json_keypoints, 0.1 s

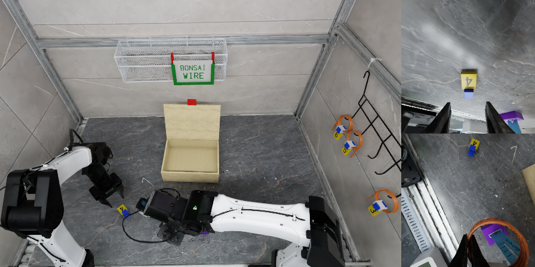R 114 41 179, 21 37 -90, 92 -38 5, 7. L 251 262 69, -23 -21 -95, 69 -72 -1, 45. Camera -129 -58 885, 65 0 -76, -1 -100 -1
{"right": {"points": [88.7, -3.9, 287.9, 101.5, 46.0, 178.7, 125.9, 35.8, 180.1]}, "left": {"points": [278.0, 287.6, 183.0, 273.4, 238.8, 68.7, 228.2, 285.9, 69.1]}}

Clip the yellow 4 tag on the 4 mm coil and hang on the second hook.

{"right": {"points": [88.7, -4.0, 288.0, 104.5, 44.7, 179.0, 122.9, 37.0, 180.1]}, "left": {"points": [273.9, 282.9, 168.0, 270.0, 234.4, 53.5, 224.8, 282.1, 53.7]}}
